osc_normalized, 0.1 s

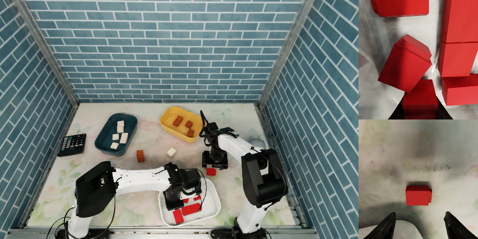R 284 -222 57, -2 0 -100, -7 -100 0, 65. L 136 -42 33, -1 2 -100, -97 -24 1, 32. Camera -133 -62 901, 64 -1 -77, 0 -100 1

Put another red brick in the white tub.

[-0.008, -0.004, -0.062, -0.001, 0.009, 0.000, -0.40, 0.002, 0.014, 0.099, -0.002, -0.009, 0.021, 0.07]
